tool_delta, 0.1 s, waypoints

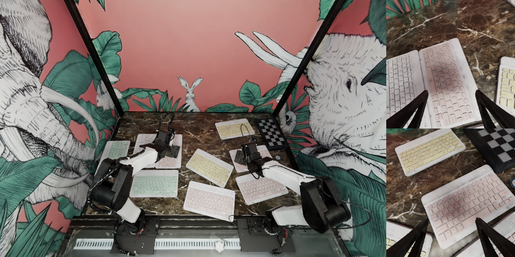R 309 798 458, 16 76 62, 96 4 -29, 85. L -125 787 510, 10 79 61, 96 9 -28, 85. Camera 869, 1 77 64, 100 -1 0

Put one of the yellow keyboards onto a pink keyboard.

R472492488499480509499 L487529504491479502499
